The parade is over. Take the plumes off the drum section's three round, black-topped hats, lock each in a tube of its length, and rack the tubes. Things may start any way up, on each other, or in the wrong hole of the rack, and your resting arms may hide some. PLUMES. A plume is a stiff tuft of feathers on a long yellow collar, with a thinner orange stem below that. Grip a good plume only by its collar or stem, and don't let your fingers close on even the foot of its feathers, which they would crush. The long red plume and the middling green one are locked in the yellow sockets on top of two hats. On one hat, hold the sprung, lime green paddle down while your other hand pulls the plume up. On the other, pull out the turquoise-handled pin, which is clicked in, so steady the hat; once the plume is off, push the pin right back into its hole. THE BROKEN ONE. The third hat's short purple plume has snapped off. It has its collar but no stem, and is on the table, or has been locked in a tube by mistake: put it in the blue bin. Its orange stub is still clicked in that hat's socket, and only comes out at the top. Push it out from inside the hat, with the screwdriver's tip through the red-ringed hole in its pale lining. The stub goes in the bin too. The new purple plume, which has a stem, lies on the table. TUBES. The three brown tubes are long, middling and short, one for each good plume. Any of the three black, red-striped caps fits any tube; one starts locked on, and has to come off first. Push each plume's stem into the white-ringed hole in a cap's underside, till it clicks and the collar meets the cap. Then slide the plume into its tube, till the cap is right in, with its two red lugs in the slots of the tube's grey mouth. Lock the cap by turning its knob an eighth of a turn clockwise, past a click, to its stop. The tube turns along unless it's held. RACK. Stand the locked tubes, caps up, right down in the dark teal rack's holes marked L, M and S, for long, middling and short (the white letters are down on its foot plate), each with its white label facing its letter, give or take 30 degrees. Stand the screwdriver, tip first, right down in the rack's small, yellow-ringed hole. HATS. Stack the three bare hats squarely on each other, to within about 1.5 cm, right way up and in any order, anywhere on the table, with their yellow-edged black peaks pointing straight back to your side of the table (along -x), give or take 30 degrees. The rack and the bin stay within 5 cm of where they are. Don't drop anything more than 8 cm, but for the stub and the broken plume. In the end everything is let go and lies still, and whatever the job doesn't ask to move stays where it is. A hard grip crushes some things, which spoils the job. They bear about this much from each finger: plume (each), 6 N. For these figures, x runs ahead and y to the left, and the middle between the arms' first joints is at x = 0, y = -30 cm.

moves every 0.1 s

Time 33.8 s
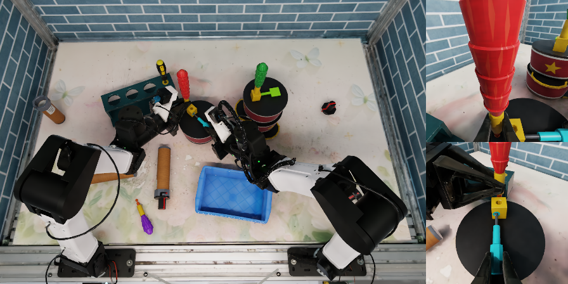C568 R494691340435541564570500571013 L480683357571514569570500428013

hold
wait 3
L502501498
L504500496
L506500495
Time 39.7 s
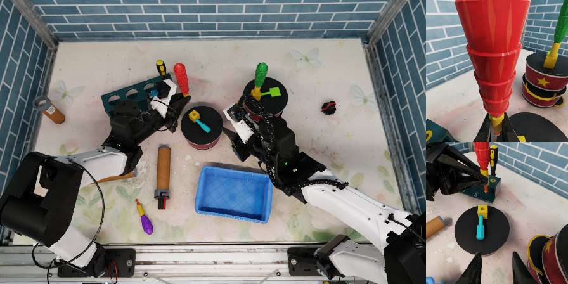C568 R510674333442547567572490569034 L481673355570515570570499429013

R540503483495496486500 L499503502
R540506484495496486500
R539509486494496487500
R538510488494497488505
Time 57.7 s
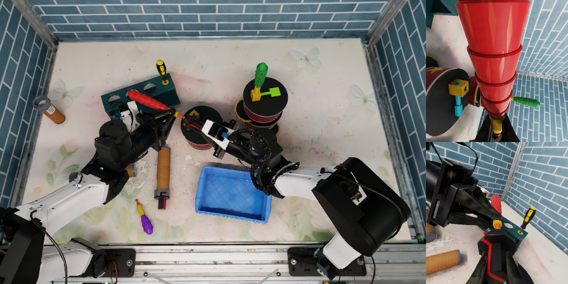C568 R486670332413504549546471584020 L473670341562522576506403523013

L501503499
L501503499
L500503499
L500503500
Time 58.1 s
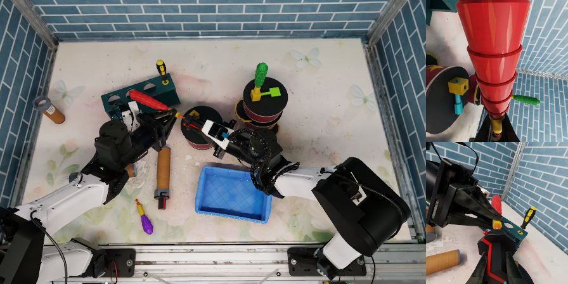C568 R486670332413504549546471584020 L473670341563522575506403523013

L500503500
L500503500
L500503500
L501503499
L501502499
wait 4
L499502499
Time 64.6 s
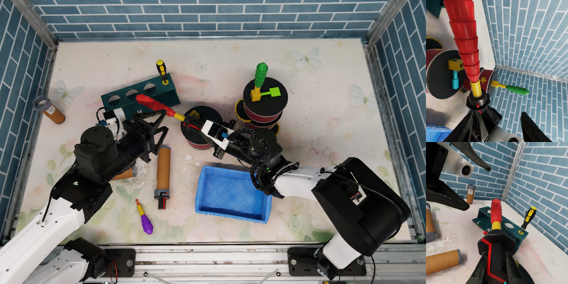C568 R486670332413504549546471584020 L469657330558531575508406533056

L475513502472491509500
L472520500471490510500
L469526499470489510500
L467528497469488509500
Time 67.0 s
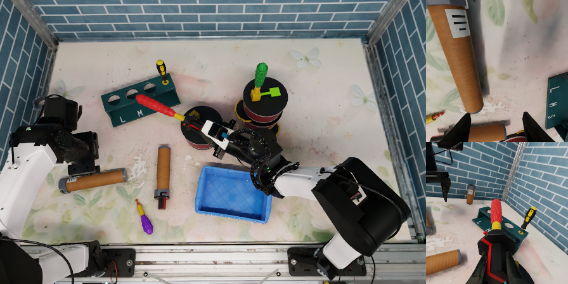C568 R486670332413504549546471584020 L418690314502599517484484597060

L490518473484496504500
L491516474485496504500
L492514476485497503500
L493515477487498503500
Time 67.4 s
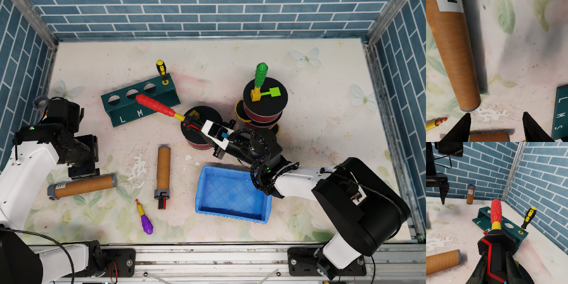C568 R486670332413504549546471584020 L417693312500599512483488598060

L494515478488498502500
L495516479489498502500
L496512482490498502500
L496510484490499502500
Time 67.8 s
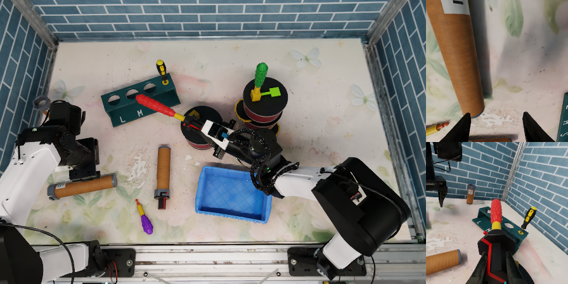C568 R486670332413504549546471584020 L416695311500600510482490598060

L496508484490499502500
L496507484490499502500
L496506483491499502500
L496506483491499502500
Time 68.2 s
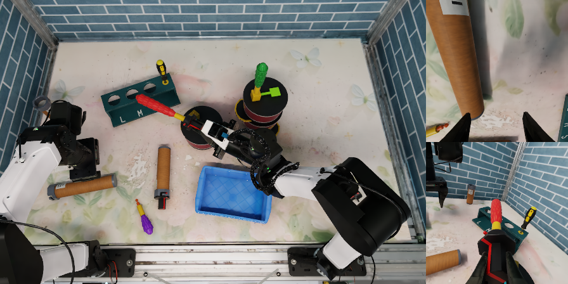C568 R486670332413504549546471584020 L416696311499600509482491598060

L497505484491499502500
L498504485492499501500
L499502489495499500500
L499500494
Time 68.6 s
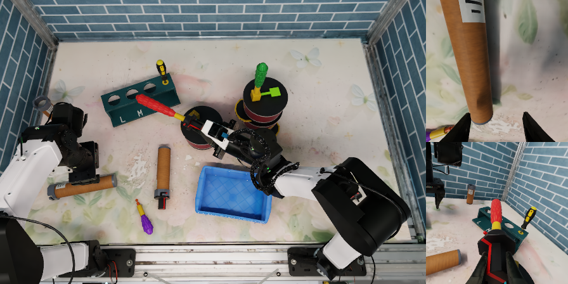C568 R486670332413504549546471584020 L415697308498600502481498598060

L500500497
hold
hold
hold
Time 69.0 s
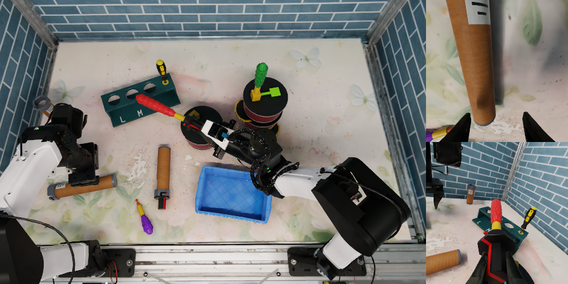C568 R486670332413504549546471584020 L415697307498600501481499598060

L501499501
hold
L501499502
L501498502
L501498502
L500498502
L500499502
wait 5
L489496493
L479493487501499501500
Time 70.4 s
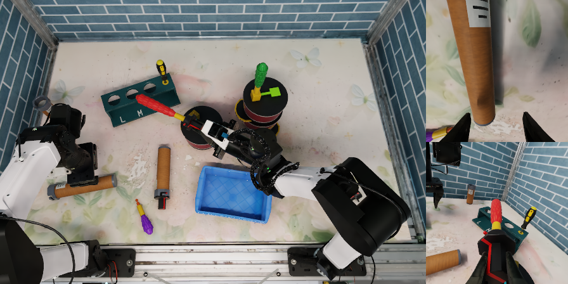C568 R486670332413504549546471584020 L413696307498600503480497598060

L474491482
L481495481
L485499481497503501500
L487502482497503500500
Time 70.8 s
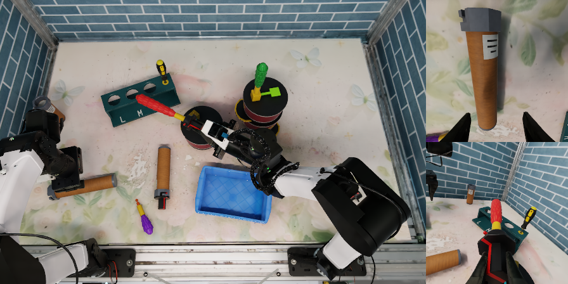C568 R486670332413504549546471584020 L406694303497600505477494597060

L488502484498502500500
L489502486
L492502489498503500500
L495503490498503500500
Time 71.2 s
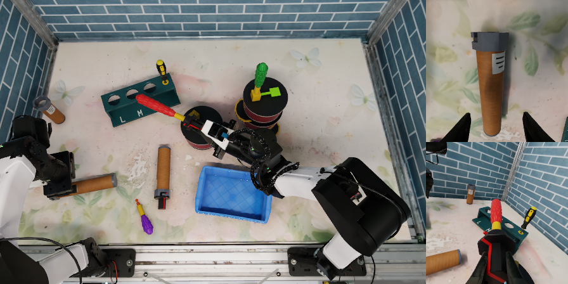C568 R486670332413504549546471584020 L402693300496600505477494597060

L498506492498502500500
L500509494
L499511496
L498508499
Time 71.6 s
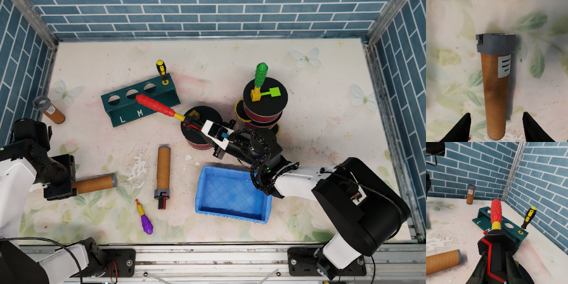C568 R486670332413504549546471584020 L402695299497600504478495597060

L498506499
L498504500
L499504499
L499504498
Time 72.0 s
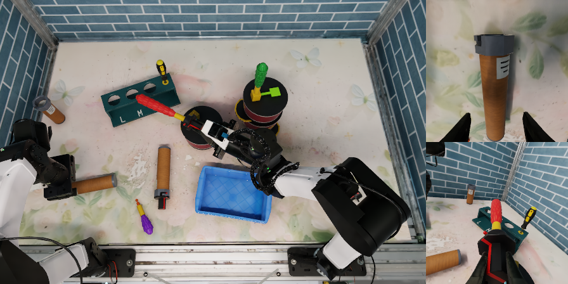C568 R486670332413504549546471584020 L402695299496600505478494597060

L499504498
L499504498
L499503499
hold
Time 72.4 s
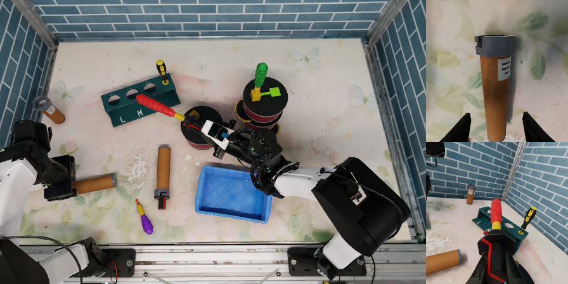C568 R486670332413504549546471584020 L402696299496600504478495598060

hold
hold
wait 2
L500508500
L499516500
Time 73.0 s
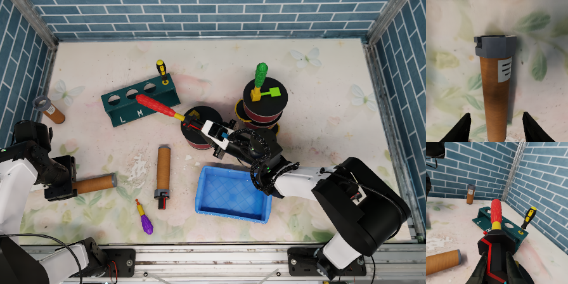C568 R486670332413504549546471584020 L402698298497600504479496598060

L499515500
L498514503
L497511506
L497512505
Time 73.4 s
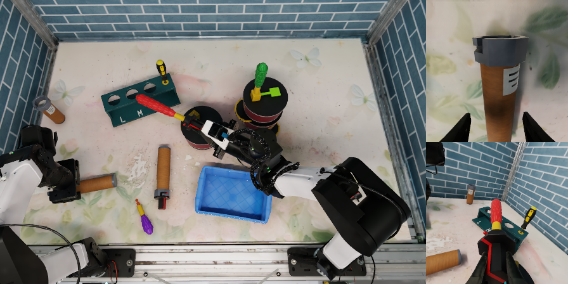C568 R486670332413504549546471584020 L402703298497600502478497598060

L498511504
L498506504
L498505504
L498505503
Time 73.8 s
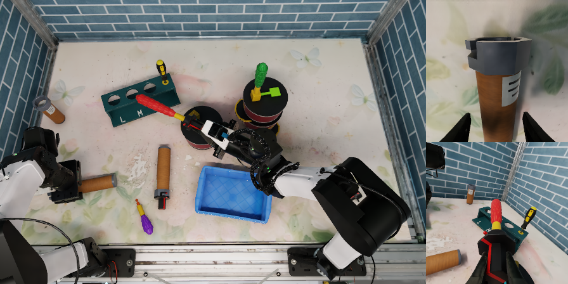C568 R486670332413504549546471584020 L402705298497600503478496598060

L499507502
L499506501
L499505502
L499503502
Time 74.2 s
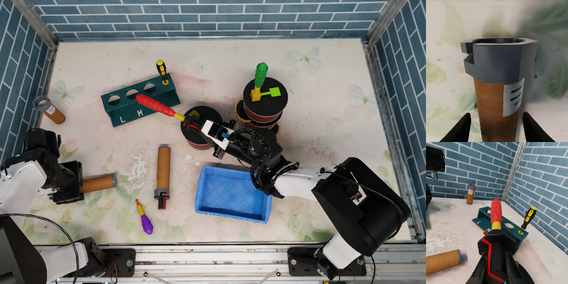C568 R486670332413504549546471584020 L402708298497600503478496598060

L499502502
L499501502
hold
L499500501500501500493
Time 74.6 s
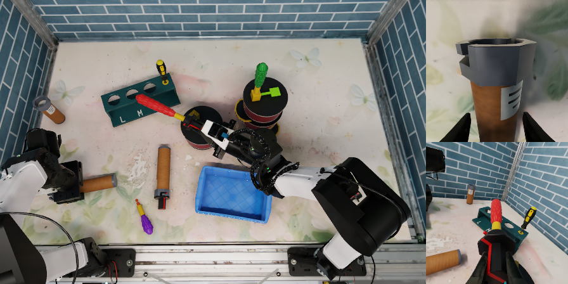C568 R486670332413504549546471584020 L402708299497600504479496598059

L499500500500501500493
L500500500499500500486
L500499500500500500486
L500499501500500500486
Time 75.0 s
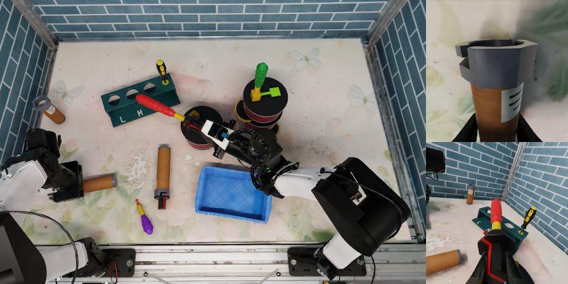C568 R486670332413504549546471584020 L402708298497600503479496598041

L500499501500500501486
L500499501500500501486
L500499501500500500486
L499499500500500500493
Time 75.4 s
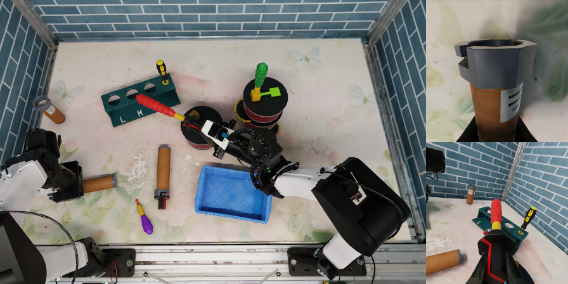C568 R486670332413504549546471584020 L402708298497600503479496598037

L499499501500500500493
L500499501500500500493
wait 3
L500486500
L501474500
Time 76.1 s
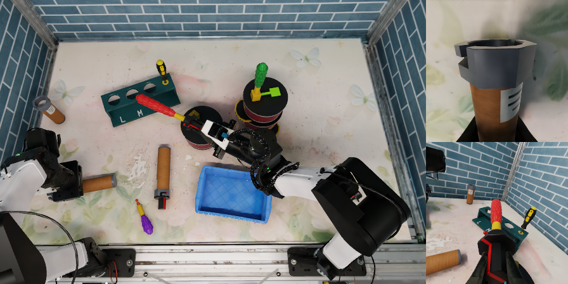C568 R486670332413504549546471584020 L401707299497600503479497598037

R502498499498499498490 L502469503503507504490
R503496498496498497490 L505470504505514507490
R503494497494497495490 L508476503505520508490
R503492497493496494490 L509478506505522509490
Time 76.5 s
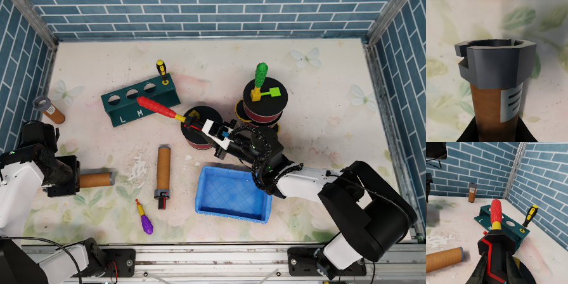C568 R487670331412507547544473586020 L403698301491599509491491599037

R502492497492496493490 L508479511506523510490
R502495497491496493490 L508478515507524511490
R502498496491496492490 L508478517508524511490
R503499496491496491490 L508478519508524511490
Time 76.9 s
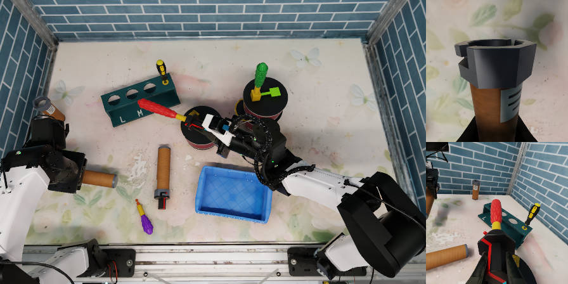C568 R488667331412515544541477588020 L406693304485598517516486598037

R503499497491496491490 L509478521509524511490
R503497496491496492490 L510478524509525511490
R504497495490496492490 L510478525510524512490
R504497494490495492490 L511478527511524512490
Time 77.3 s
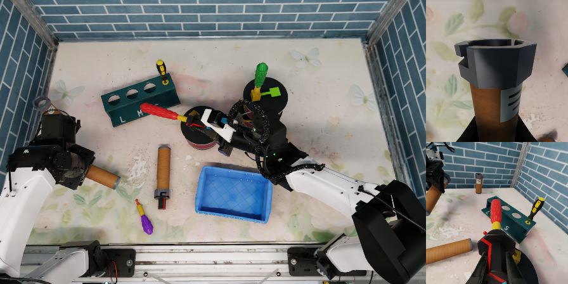C568 R489666331412524541537481591020 L411688309481595524541485590037

R505496493490495492490 L512478529512524512490
R505495493490495492490 L512477531513524513490
R506495491490495492490 L513477532514524513490
R507494491490494492490 L514476533515523513490
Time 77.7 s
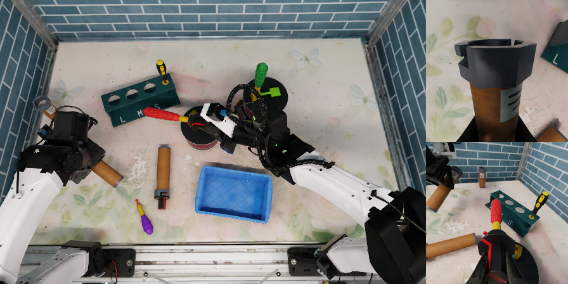C568 R490665330413533537534487593020 L415685314479591535563486576037

R508494490490494493490 L514476533516523514490
R508493489490494493490 L515476533517522514490
R509492486490493493490 L515477533518522514490
R509490485490493494490 L515479531518521515490
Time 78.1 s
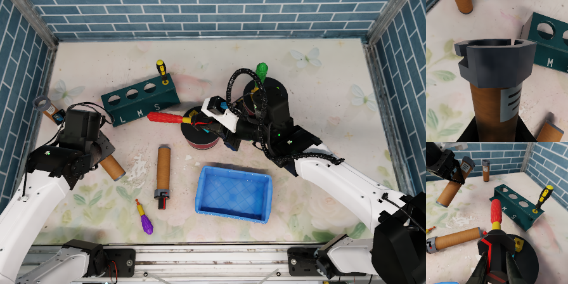C568 R492663330414541531531492595020 L421681321478585549581488558037

R511487485490493494490 L516483528517520515490
R511487484490492495490 L517485526517520516490
R512486483490492495490 L517484525518520516490
R513486481490492495490 L517483524520519516490
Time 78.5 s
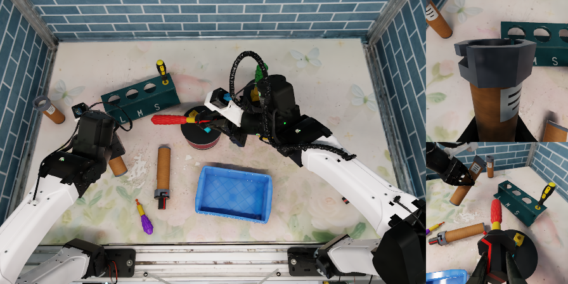C568 R495659329415547525527497596020 L426681326478576560592497538037

R515486480489492496490 L518481523521519516490
R516484479490492496490 L520480522521518515490
R517483478490492497490 L521480521521518515490
R517482477490491497490 L522480519521518515490
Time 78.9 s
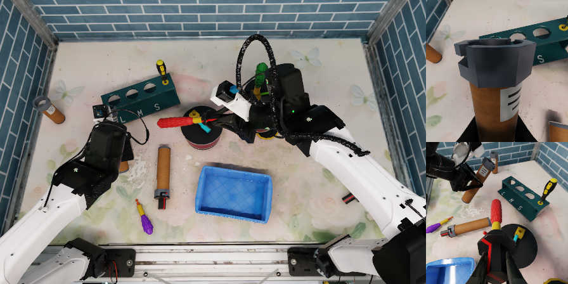C568 R499654328416551519524502597020 L432681329480566572598509518037

R518482477490491498490 L523480516521518515490
R519482478490491498490 L525479514521518515490
R520485478490492498490 L527478511521518514490
R520487478489492498490 L527479509521518514490
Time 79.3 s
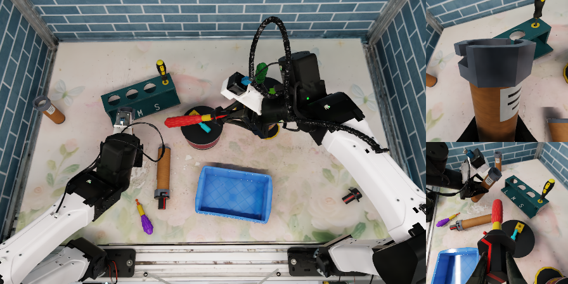C568 R505648327417554515521505598020 L440682329486556582597526499037

R520490479489492498490 L528479507520518514490
R520490480489492498490 L529480505520518513490
R520493482488493498490 L530480504520518513490
R521496483487493498490 L530484502519518513490
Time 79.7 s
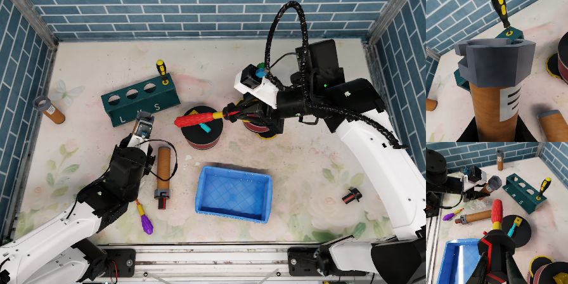C568 R512643326418556512519506598020 L448683328495546589589543483037

R521497484487493499490 L531486501518518514490
R521497485487493499490 L532485500519517514490
R519497486487494500490 L531485500519515512490
R515498486487494500490 L528484501519513510490
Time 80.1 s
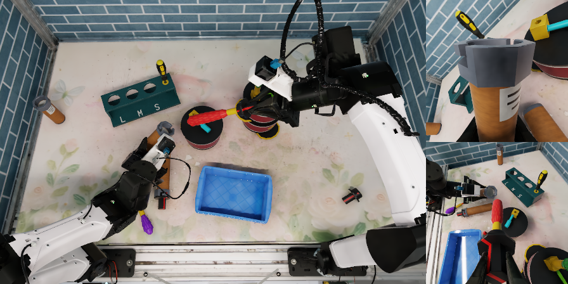C568 R519641328420559510518508598020 L457687326504539592574561471037

R512499485487494501490 L523482502518510507490
R507501486487494501490 L520480503517507504490
R504503487487494502490 L517479504516505502490
R502503487488494502490 L514480503514504500490
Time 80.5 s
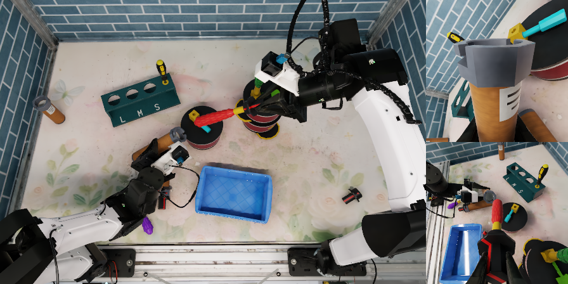C568 R522641329421561506516511598020 L462688326508533594563571470037

R501503488488495502490 L511482503513504499490
R501501488488496503490 L511483502512503498490
R501501489489496503490 L511484501512503498490
R501501489489497503490 L512484500511503498490
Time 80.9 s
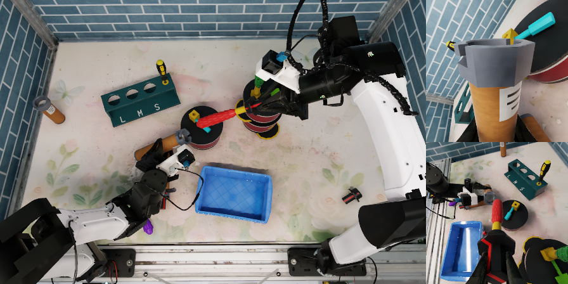C568 R523642331422562503514512598020 L465689326509529595557576471037

R500500488489497503490 L508482501510503496490
R498499487489497503490 L505481501509502495490
R498498486490497504490 L503482501508501493490
R498499486490498504490 L503484500507501493490
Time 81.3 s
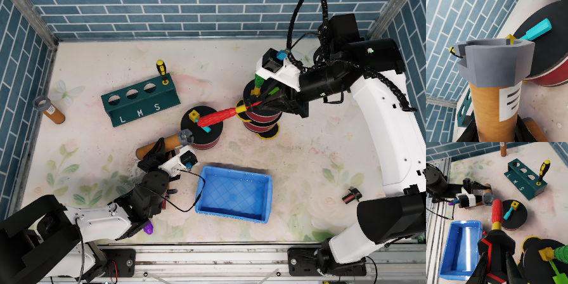C568 R524642331422563503513512598020 L466688327510526596556578472037

R498499485490498504490 L502485500506501494490
R498499485489498504490 L502486500506501494490
R498500486490498503490 L503486500505501494490
R499500489492499502490 L503486501505500494490
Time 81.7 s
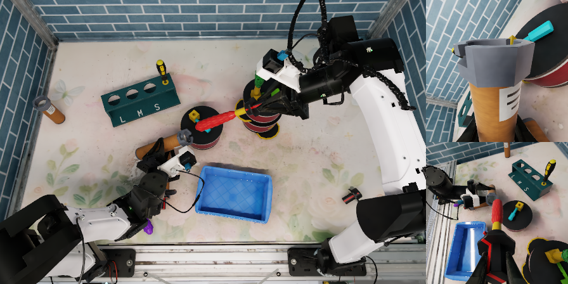C568 R523642329421561499512518598020 L466687326511524596557578474037

R500500492494499501490 L503489501504500495490
R500499494497499501490 L502491500503500496490
R500499497 L501495500
L500497500
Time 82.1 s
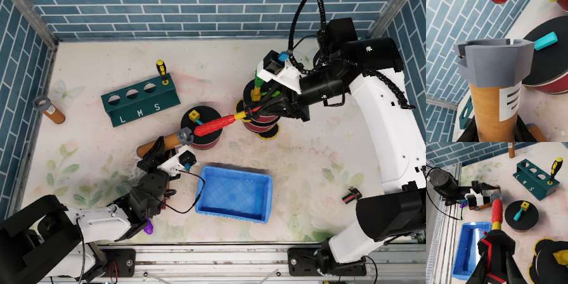C568 R523642328420559495510521597020 L466685327512521597560577476037

hold
hold
hold
hold
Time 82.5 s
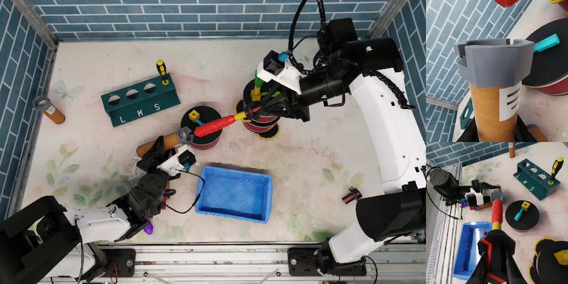C568 R523642327420559495510522597020 L466684327512520597560576477037

hold
hold
hold
hold
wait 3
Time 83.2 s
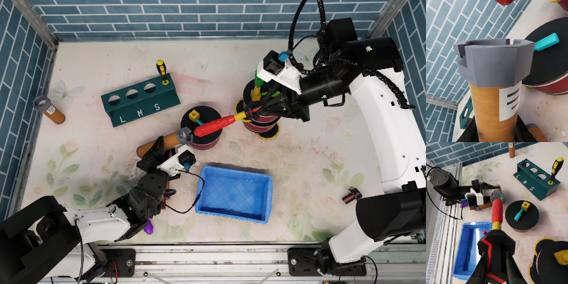C568 R523642327420559495510522597020 L466685327512521597560576476037

hold
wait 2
R498501501 L503498500
R495503501499500501490 L505496501
R494503501499499502490 L505495501
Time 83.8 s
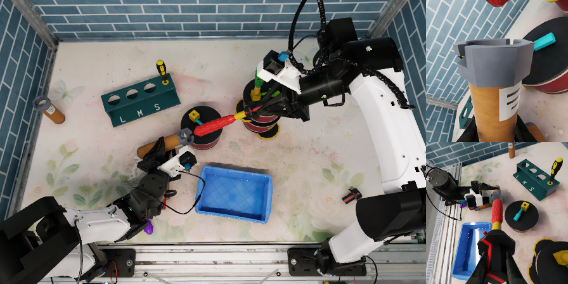C568 R523642328420559496510521597020 L467685326512521597560577476037

R493505500 L505494502
R492506498 L506493503
R492506497 L506493503
R492506495497500501490 L505494503
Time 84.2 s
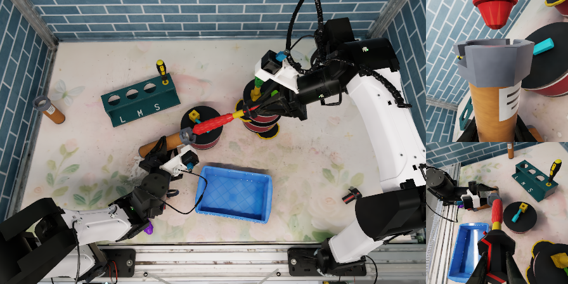C568 R522643329419559496510520598020 L468684326512521597560577476037

R493503495497500501490 L503495502
R495502495497500501490 L502496502
R496501494 L502496502
R496501494 L502495503
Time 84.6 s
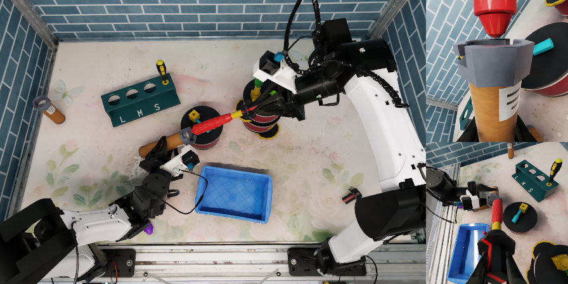C568 R521644329419559496510520597020 L468684326512522597559577475037

R496501494497500501490 L503495503
R497499494 L502496502
R498497496 L501498501
R500497497
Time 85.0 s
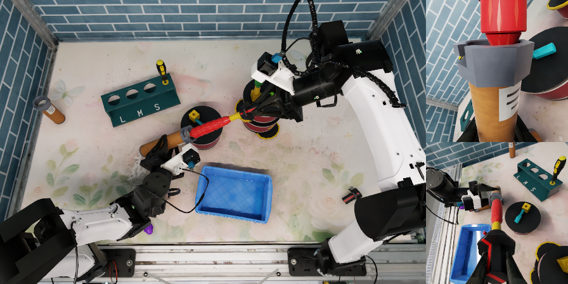C568 R520644328419559494510523597020 L469683327512521597560576476037

R500497497
R500497497
R500497498
R500498499
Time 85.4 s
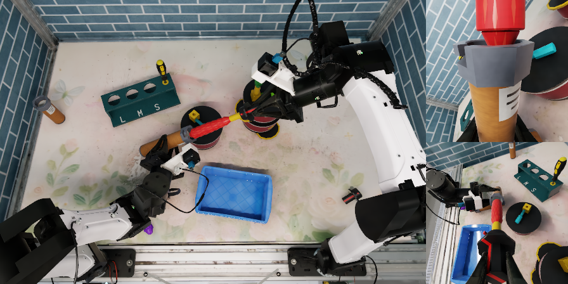C568 R520644328419558494510523597020 L469683327512521597560576476037

hold
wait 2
R499502501 L501499500
R499503501 L502498501
R497504501 L504497501
